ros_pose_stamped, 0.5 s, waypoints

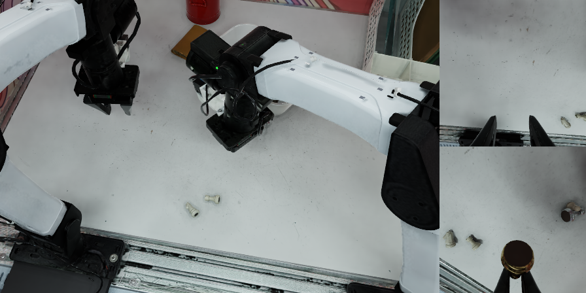R 233 30 107, 6 4 -100, 75 -66 2, 12. L 256 263 124, -1 0 -100, 13 -99 0, 37. Camera -121 3 717, 48 8 -87, 17 -98 1
right_pose: {position: {x: 0.2334, y: 0.0303, z: 0.1065}, orientation: {x: -0.910, y: -0.414, z: -0.037, w: 0.005}}
right_gripper: {position: 0.0117}
left_pose: {position: {x: 0.2560, y: 0.2635, z: 0.1240}, orientation: {x: 0.998, y: 0.065, z: -0.004, w: 0.000}}
left_gripper: {position: 0.0372}

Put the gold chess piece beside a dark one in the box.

right_pose: {position: {x: 0.3980, y: -0.0027, z: 0.1274}, orientation: {x: -0.748, y: -0.659, z: -0.085, w: -0.018}}
right_gripper: {position: 0.0000}
left_pose: {position: {x: 0.2137, y: 0.2088, z: 0.1025}, orientation: {x: 0.984, y: 0.180, z: -0.004, w: 0.000}}
left_gripper: {position: 0.0370}
